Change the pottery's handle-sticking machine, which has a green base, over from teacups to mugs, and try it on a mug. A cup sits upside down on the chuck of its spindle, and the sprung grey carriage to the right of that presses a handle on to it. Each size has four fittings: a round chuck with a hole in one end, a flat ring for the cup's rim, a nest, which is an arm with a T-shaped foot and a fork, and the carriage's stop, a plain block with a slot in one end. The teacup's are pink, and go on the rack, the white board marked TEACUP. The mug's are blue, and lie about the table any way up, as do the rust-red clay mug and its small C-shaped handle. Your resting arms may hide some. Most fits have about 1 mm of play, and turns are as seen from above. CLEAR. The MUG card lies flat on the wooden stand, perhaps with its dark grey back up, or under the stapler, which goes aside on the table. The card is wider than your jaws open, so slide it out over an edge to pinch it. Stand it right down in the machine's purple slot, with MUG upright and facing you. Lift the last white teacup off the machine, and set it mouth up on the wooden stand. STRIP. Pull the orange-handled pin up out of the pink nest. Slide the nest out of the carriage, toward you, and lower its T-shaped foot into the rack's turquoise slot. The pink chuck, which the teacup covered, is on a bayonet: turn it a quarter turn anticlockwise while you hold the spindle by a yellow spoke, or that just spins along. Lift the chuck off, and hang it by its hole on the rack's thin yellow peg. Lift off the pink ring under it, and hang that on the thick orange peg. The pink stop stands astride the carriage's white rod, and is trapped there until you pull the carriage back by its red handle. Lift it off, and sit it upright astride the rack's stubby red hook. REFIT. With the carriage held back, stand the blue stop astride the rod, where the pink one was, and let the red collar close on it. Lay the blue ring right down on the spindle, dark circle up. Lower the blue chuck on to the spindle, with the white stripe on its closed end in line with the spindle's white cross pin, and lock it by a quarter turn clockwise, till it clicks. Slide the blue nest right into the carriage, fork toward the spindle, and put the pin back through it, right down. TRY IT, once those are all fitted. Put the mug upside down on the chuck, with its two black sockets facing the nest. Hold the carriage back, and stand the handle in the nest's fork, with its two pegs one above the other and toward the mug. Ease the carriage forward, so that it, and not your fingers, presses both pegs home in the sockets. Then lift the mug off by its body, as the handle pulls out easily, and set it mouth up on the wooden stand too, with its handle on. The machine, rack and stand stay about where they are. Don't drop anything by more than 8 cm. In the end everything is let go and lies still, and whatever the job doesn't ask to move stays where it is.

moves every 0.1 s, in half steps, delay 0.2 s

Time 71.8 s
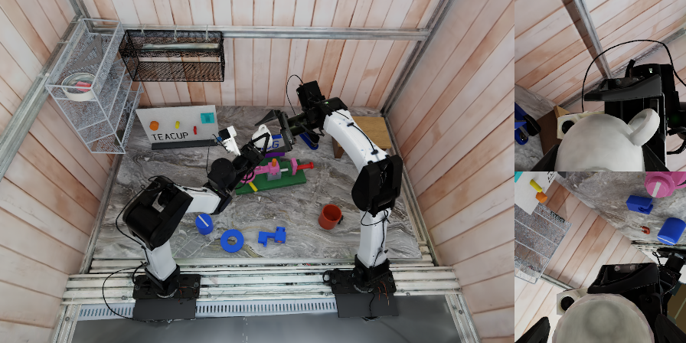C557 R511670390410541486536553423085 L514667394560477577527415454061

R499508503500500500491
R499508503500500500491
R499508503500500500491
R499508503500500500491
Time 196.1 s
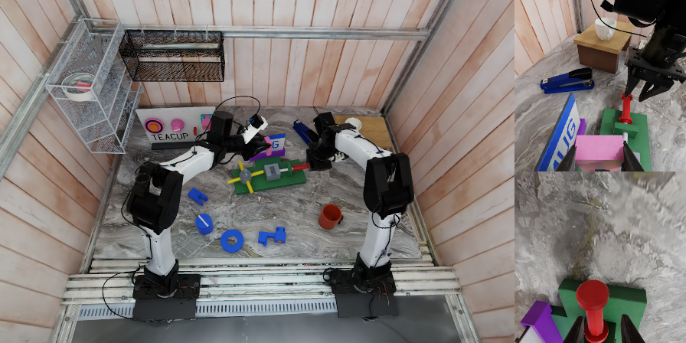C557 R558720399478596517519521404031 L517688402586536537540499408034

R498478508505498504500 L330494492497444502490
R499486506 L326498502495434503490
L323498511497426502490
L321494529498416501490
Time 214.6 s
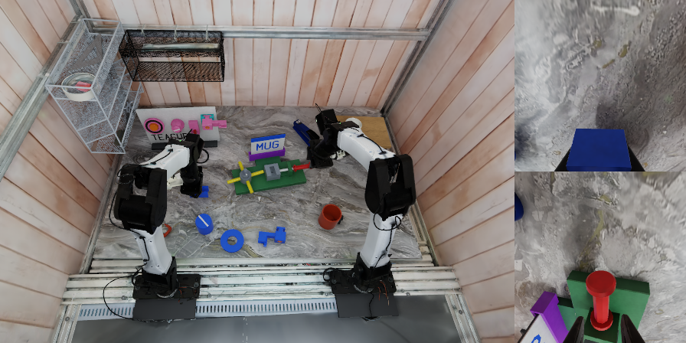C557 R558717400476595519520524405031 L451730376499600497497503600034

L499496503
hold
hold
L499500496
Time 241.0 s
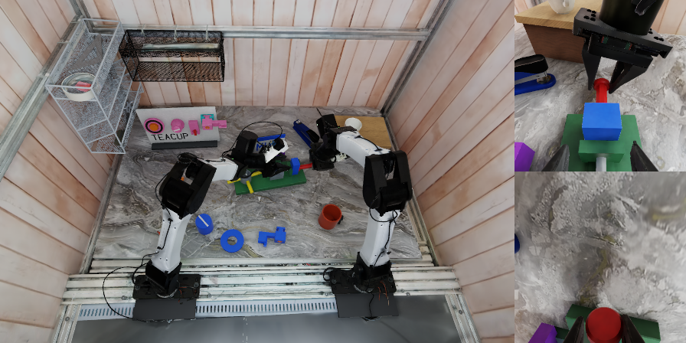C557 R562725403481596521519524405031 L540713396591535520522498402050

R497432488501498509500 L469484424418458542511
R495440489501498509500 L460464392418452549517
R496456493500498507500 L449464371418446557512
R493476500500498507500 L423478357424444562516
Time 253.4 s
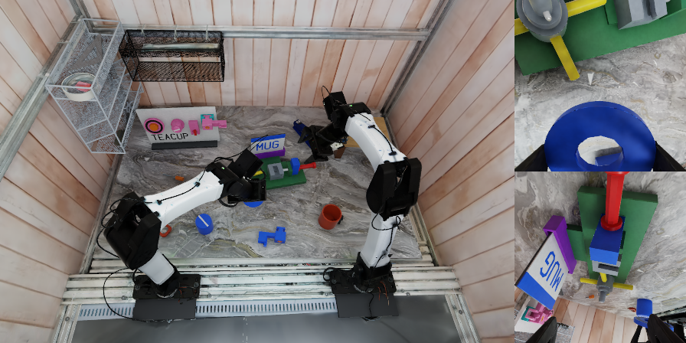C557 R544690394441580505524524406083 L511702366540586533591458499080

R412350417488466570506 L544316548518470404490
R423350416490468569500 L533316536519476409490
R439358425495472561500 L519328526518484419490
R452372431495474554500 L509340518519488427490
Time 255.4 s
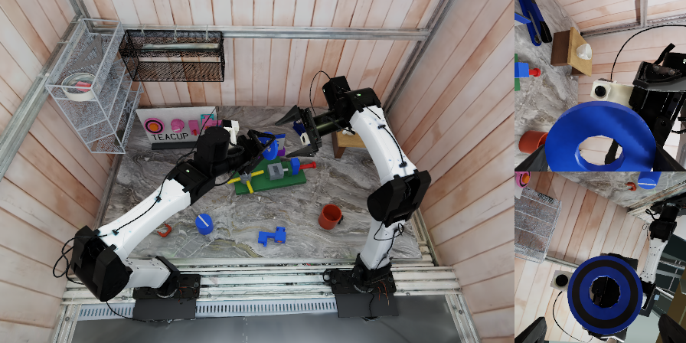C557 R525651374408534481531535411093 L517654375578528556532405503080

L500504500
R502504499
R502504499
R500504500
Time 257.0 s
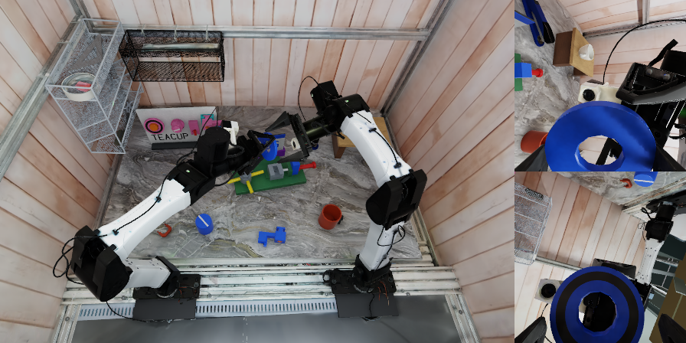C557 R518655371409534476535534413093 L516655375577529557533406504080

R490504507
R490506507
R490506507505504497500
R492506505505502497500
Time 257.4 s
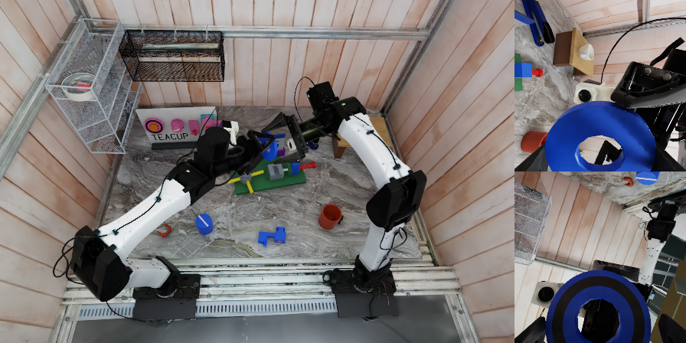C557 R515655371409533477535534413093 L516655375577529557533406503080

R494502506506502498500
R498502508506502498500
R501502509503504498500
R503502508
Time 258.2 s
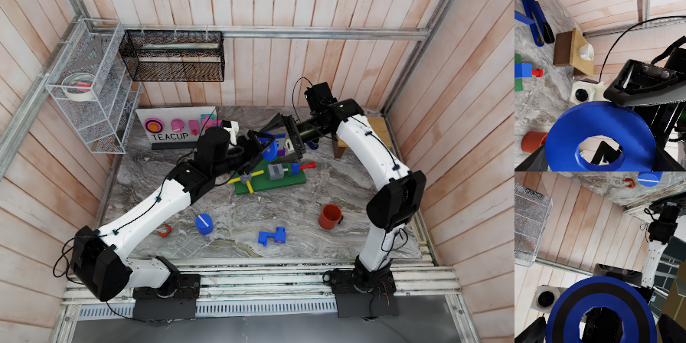C557 R514656371409534478534535413093 L516655375577529557533406503080

hold
R501500502502500499493
R501500502500500500493
R501498502501500502486
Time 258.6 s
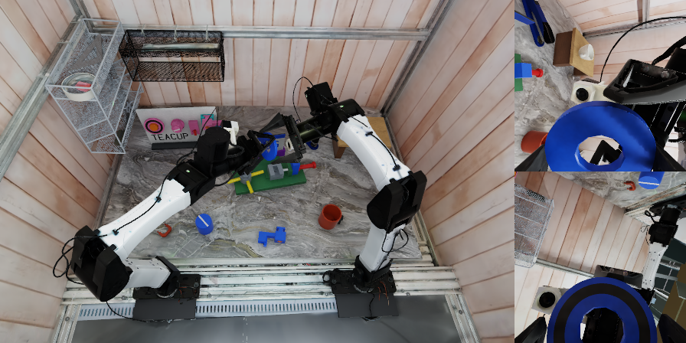C557 R514656371409535478534535413091 L516655375577529557533406503080

R500498500501500502486
R500498500501500502486
R500498500500498500486
R500498500500500500493
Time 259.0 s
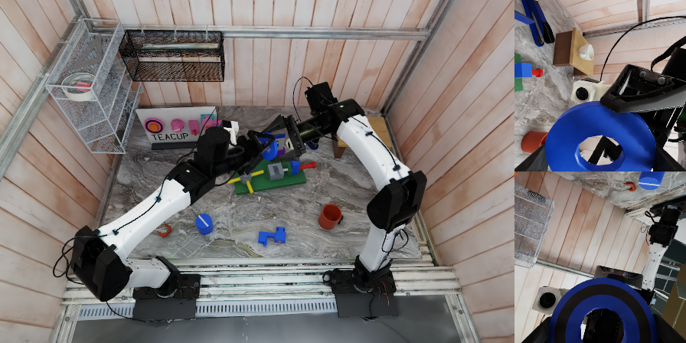C557 R514656372409535479534536413079 L516654375577529557533406503080

R500498500500498500493
R500498500500498500493
hold
hold
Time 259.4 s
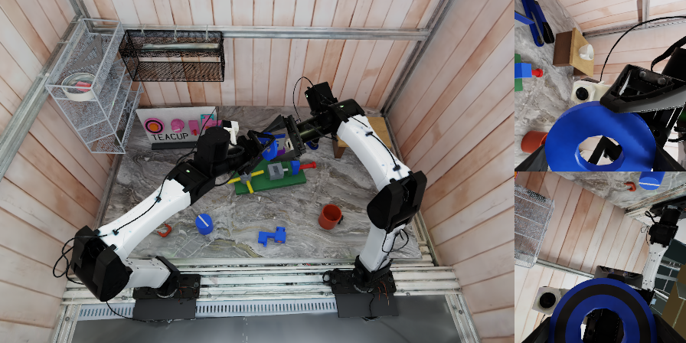C557 R514656372409535479534536413079 L516654375577529557533406503080

L500504500
R497504499 L500506500
R498504501 L498506501
R498506501 L498506501
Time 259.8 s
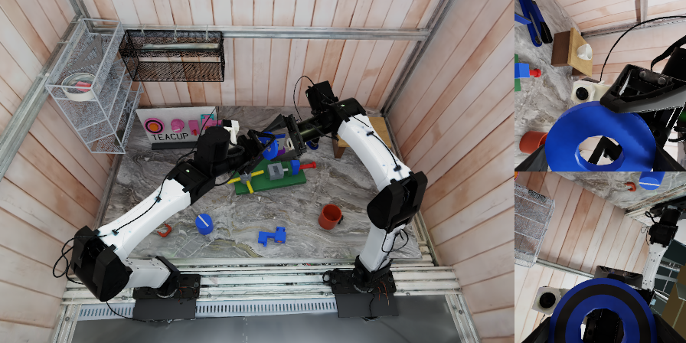C557 R515655371409536479534536413079 L517654375578528556532405502080

R498506501 L498506501
R498504501 L498506501
R498504501 L500506500
R498504501 L500506500
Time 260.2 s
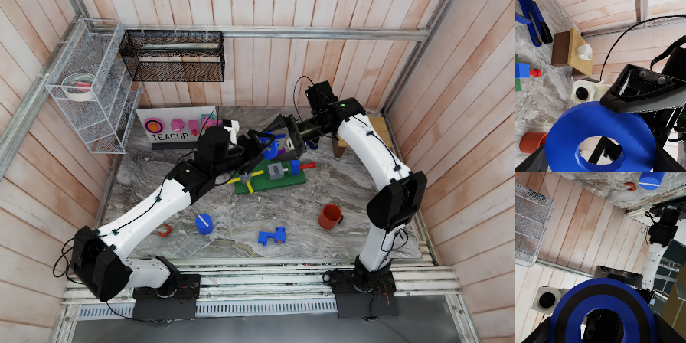C557 R515655372409536479534536413079 L517654375578528557533405502080

L500504500
hold
hold
L500502500498500501516
L498502501498500501516
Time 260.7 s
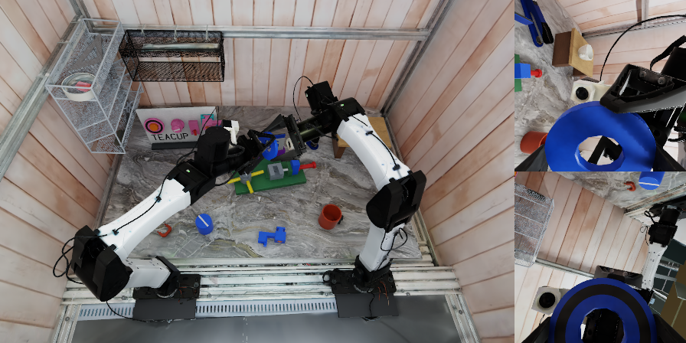C557 R515655372409535478535536413079 L517654375577529557533406503080

L500502500498500501512
hold
hold
hold
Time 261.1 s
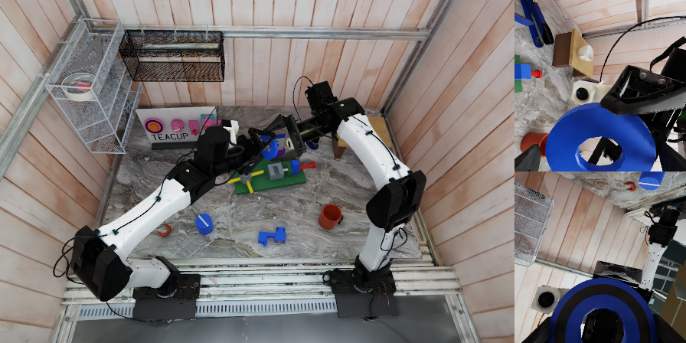C557 R515655372409535478535537414079 L516654375577529557533406503093

L485508481495504503500
L467512464493506507500
R508508512515500497490 L438506450500504514500
R515514523530500495490 L414498442512504521500
R507538536556494487490 L399520456521502543500
R495560544575490479490 L393548475526502562500
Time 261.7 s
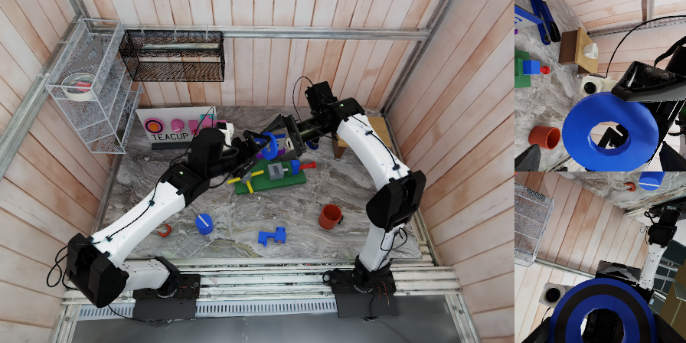C557 R515656372409535478535538414079 L511654372576532556536407504094

R482586553593482470490 L382584489527504585500
R474604558604476465490 L367606491525506601500
R466610558612468460490 L356610477522512610500
R468610564618466458490 L350608465518518615500
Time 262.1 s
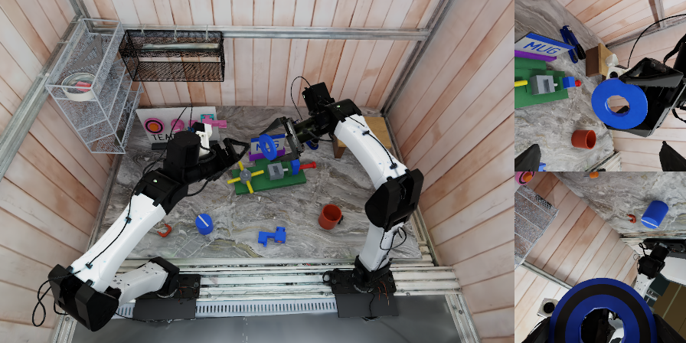C557 R513666376415550486546561436079 L492659370563545563563423492094

R472598571622462456490 L352598446509526612500
R475588574623460455490 L356592437502530609500
R477578578621458451490 L375578429495530594500
R478572576620456450490 L392568427489530581500
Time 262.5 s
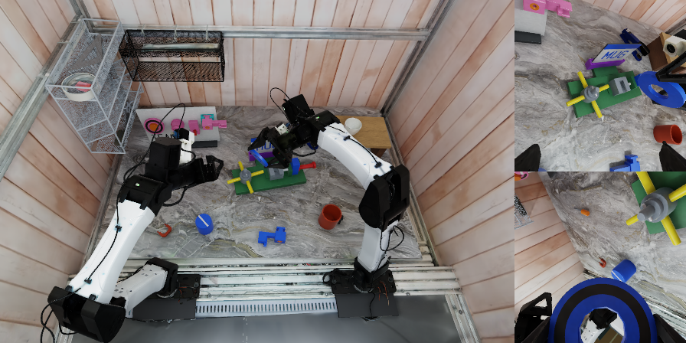C557 R508681379426567497566571476079 L472670367541564566590458485094

R482562574617456445490 L421552437489524560500
R483554573614456444490 L438540450488518544500
R484544566607458444490 L464528464490512528500
R482536560601460446490 L482520476492508517500
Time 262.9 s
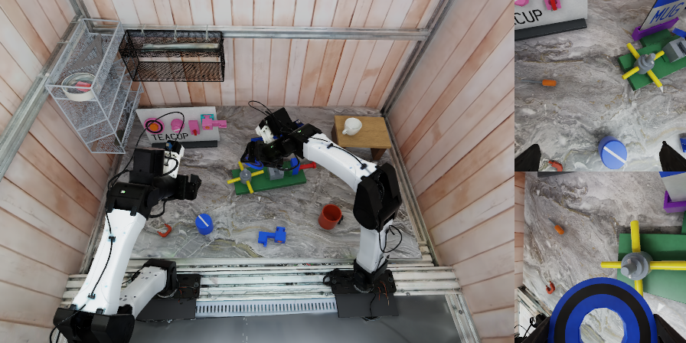C557 R504695384442579517580553527079 L457678359522576561597492476094

R481530548583468455490 L493514483495506511500
R479526538570474464490 L496510486497504507500
R491530530547486474490 L497508488498502504500
R503536527531494482490 L497508488
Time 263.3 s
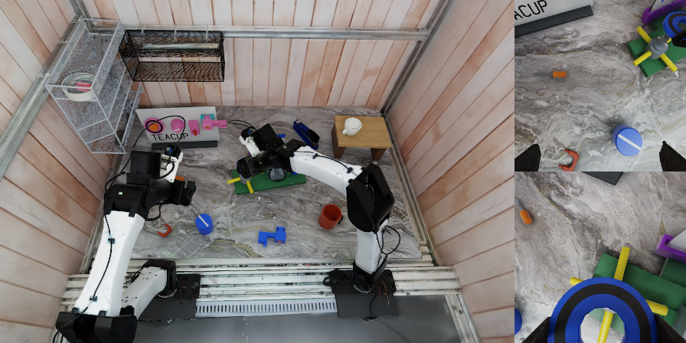C557 R500705387454581536577517561079 L454680357518579559596498473094

R506520527521500488490 L498508489
R505504526518504495490 L497506492
R500488526516504499490 L498504497
R501486523514506500490
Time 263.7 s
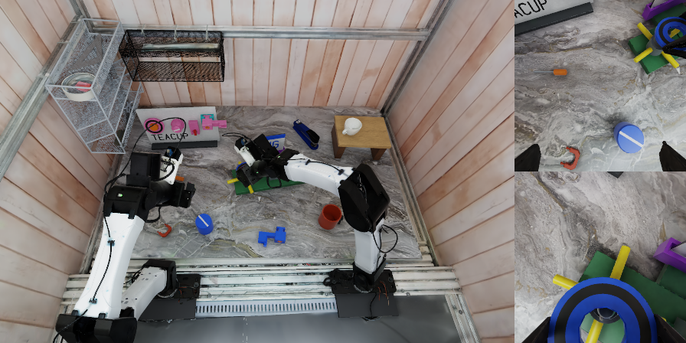C557 R500712387459582541574503568079 L454681355517580558596500472094

R500486522512504500490
R502486521512506500490
R500488519510504501490
R500490514507504500490
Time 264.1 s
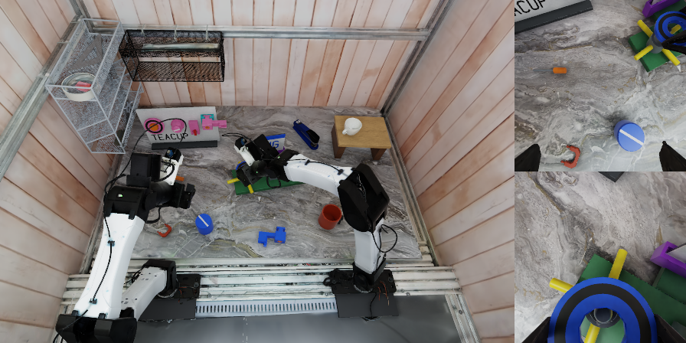C557 R500712388459581543574501567079 L454682355517580558596500472094

R498492508
R501496504
R498496501
R498496501
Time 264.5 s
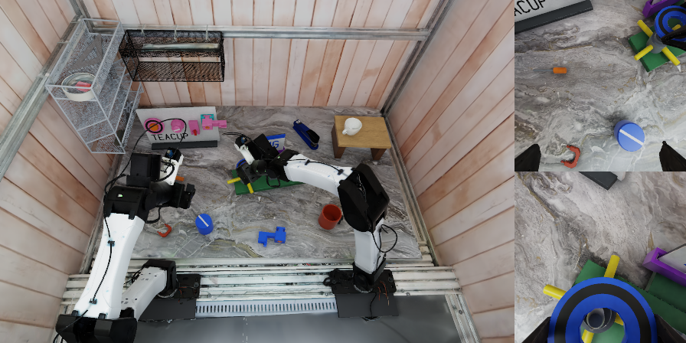C557 R500711390460579547575499566079 L454682355517580558596500472094

R497496499
R497496499
R497496499
R497496499
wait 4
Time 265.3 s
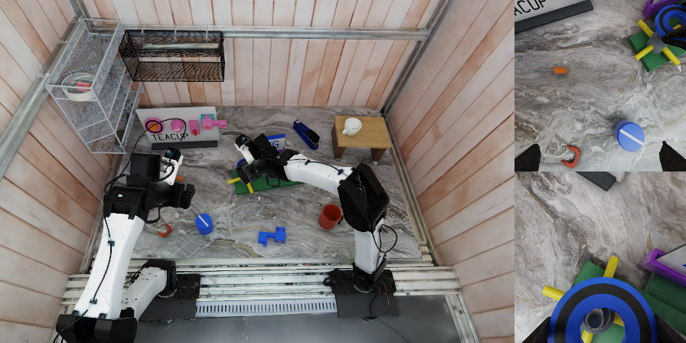C557 R500711390460579547575498566079 L454682355517580558596500472094

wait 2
R494504499501502502490
R487508499
R487516499
R491522501
R496526505
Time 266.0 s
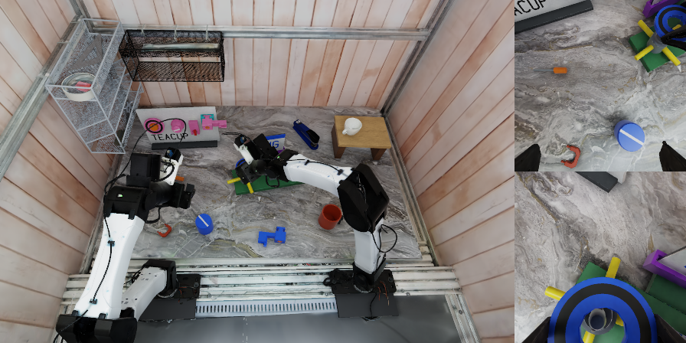C557 R499711390460579547575499566079 L454682355517580558596500472094

R502528506504506502490
R504532502
R507538500
R506534498
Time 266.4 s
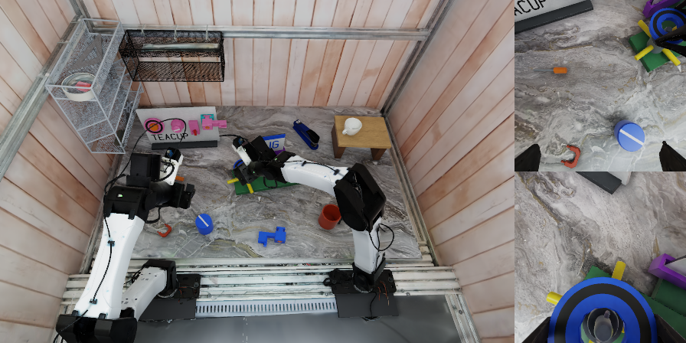C557 R498713390459578548575499566079 L454682355517580558596500472094

R504530499
R506530498
R506532498
R507536496
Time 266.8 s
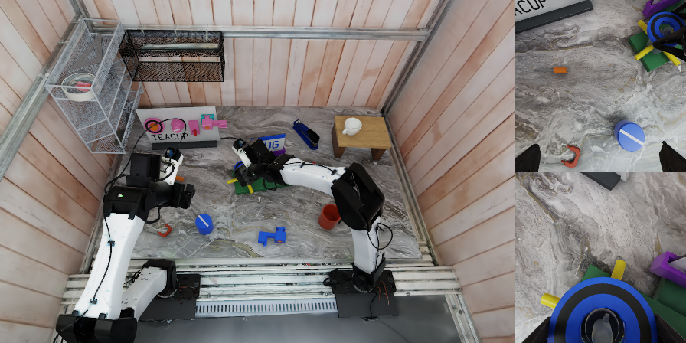C557 R497716390459577549575498566079 L454682355517580558596500472094

R507532496
R508526495
R509524496
R511526495
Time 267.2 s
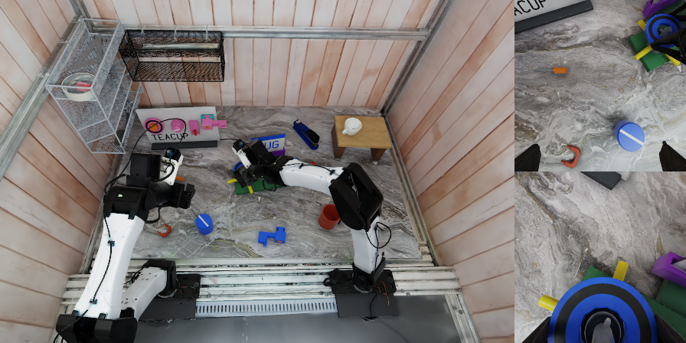C557 R497717391459577549575499566079 L454682355517580558596500472094

R511526495
R511526495
R514526496497502495490
R517524496496502493490
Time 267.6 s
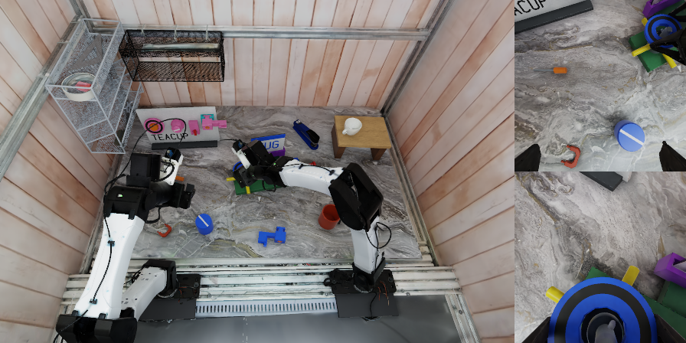C557 R496717390458576549575499566079 L454682355517580558596500472094

R517526496496502493490
R521524496496502493490
R524524493496502493490
R528524491496502493490
R530522487496502493490
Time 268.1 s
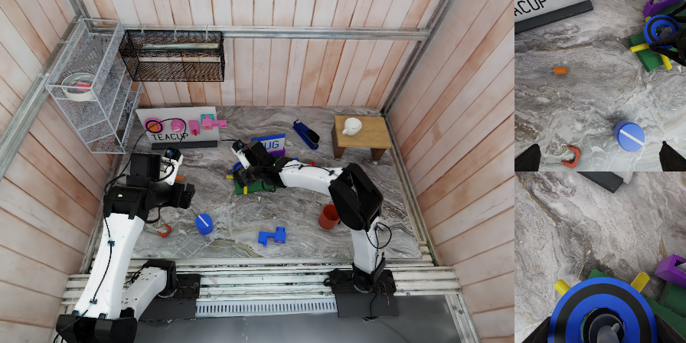C557 R496717390457575550575499566079 L454682355517580558596500472094

R530522487493502493490
R529524486492502491490
R529524486491502489490
R529524486491502489490
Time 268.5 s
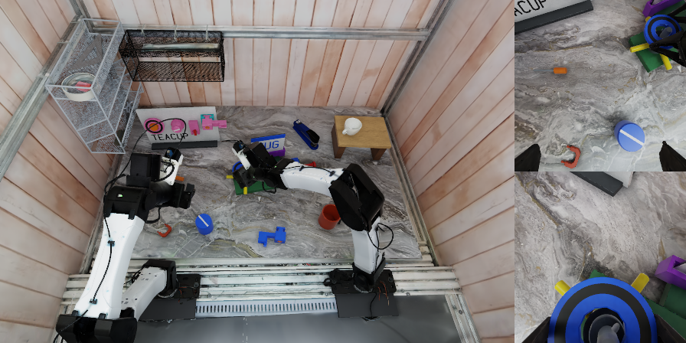C557 R496717390456574551575499566079 L454682355517580558596500472094

R529524486491502489490
R529524486491502489490
R526524485491502489490
R524522486491500489490
R509502499
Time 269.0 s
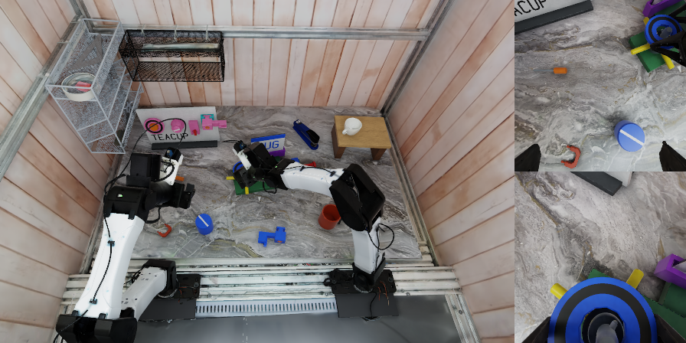C557 R498718389457575550576499566079 L454682355517580558596500472094

R505500497
R502500496
R502500496
R502500496
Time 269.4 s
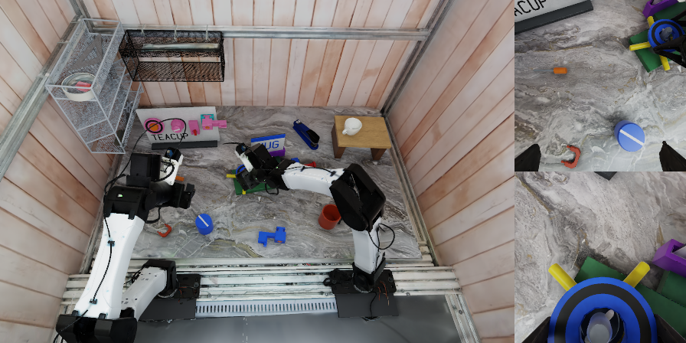C557 R499720389459577549576499565079 L454682355517580558596500472094

hold
hold
R498500497
R496500498
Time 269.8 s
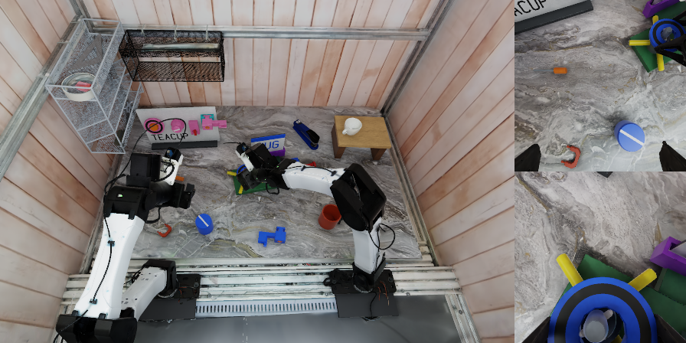C557 R500720389460578549576499565079 L454682355517580558596500472094

R496500498
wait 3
R496498501
R492498503
R489498505
R486498507
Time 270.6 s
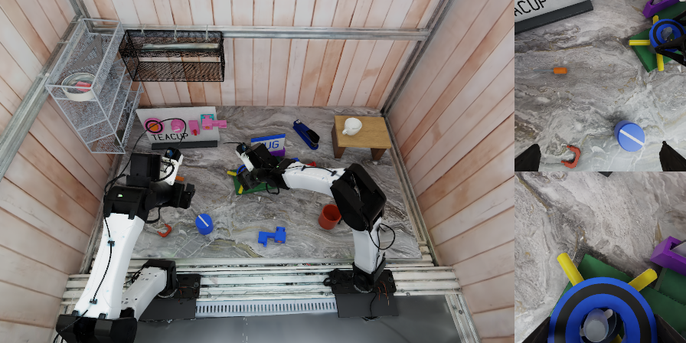C557 R500720389460578548576498565079 L454682355517580558596500472094

R486498507
R486498507
R486498507
R486498507
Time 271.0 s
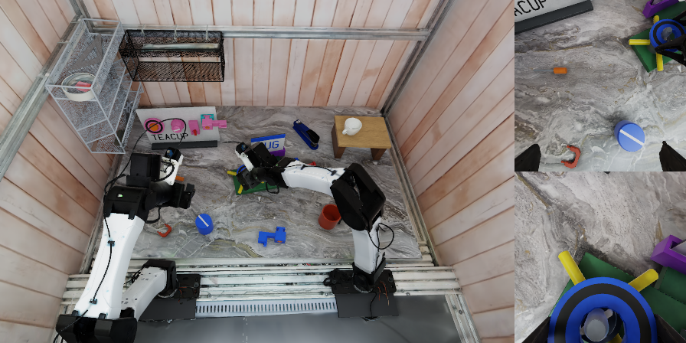C557 R500720389461579547576498565079 L454682355517580558596500472094

R487498509
R487498509505500504490
R488498508
R490498507
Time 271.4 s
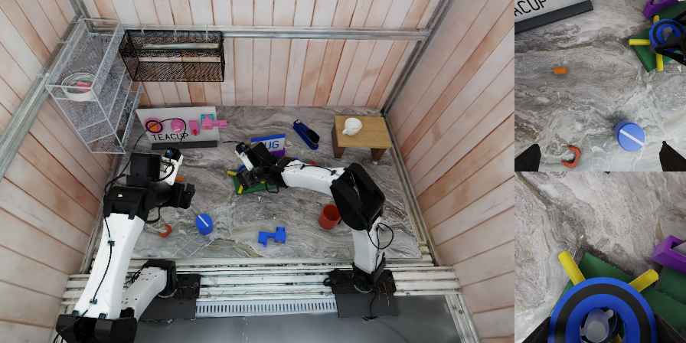C557 R500720389461579547576498565079 L454682355517580558596500472094

R492498505
R493496504
R497498502
R498496501
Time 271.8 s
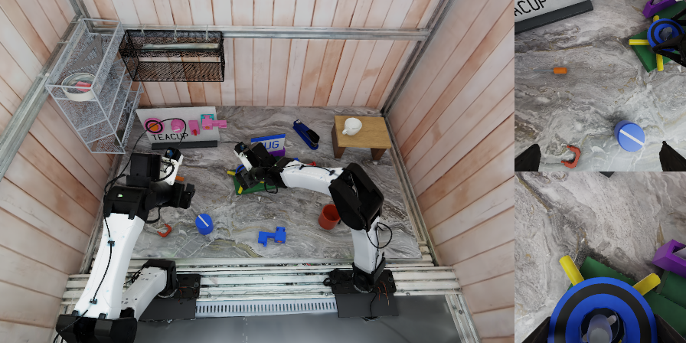C557 R499720389461578548576498565079 L454682355517580558596500472094

R502492503
R502492503
R501492502
R502492503
R501492502
R501492502
R501492502
R501492502
R501492502
R501492502
R501492502
R501492502
R500494500
R500498500
R498502501501502502490
R499508503
R501514504
R502516506
R501514504
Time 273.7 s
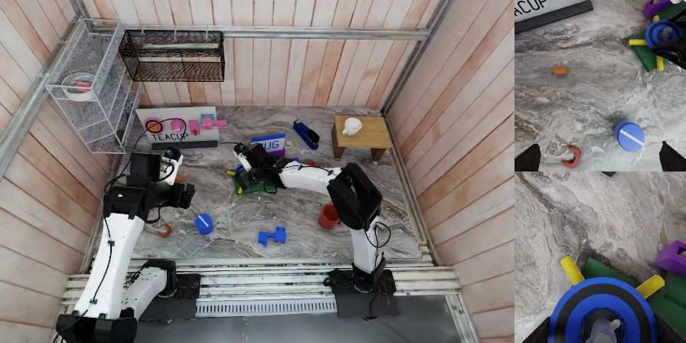C557 R498721389460578548576498565079 L454682355517580558596500472094

R499512503
R498512501
R499512503
R499512503
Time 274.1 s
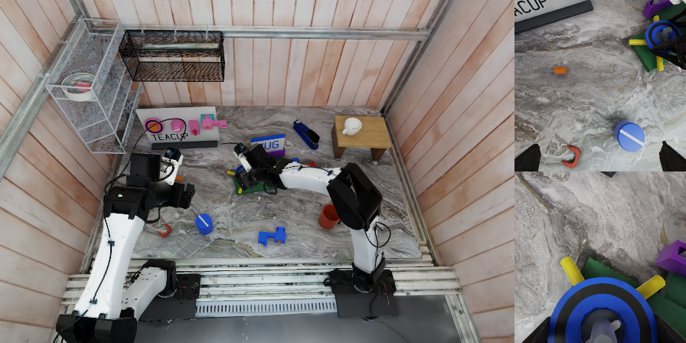C557 R498721389460578548576498565079 L454682355517580558596500472094

R499512503
R498510501
R498510501
R499510503
